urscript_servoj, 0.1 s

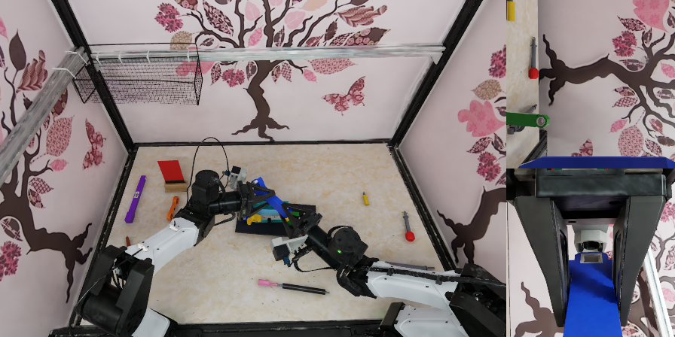R joints 48 73 23 53 6 -83, 269 -30 234, 74 67 7, 3 -13 99, 30. L joints -25 86 49 25 52 -81, 313 12 238, 21 -97 -14, 4 -13 99, 30. Camera -126 64 894, 64 -1 -77, -3 -100 0
servoj([0.8352, 1.2674, 0.3978, 0.9327, 0.1006, -1.4506]) # right
rq_move(169) # right
servoj([-0.4421, 1.5096, 0.8532, 0.4384, 0.9135, -1.4134]) # left
rq_move(170) # left

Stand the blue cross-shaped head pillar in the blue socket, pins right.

servoj([0.8324, 1.2620, 0.3987, 0.9261, 0.0989, -1.4511]) # right
rq_move(255) # right
servoj([-0.4423, 1.5075, 0.8595, 0.4179, 0.9124, -1.4061]) # left
rq_move(126) # left
